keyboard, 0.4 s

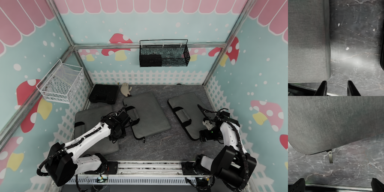R 425 794 284, 0 100 4, 100 0 8, 91. L -169 784 294, -7 99 13, 96 3 29, 26. Camera 883, 0 77 63, 100 0 0

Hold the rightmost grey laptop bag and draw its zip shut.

L> a2 f53 s2 x26
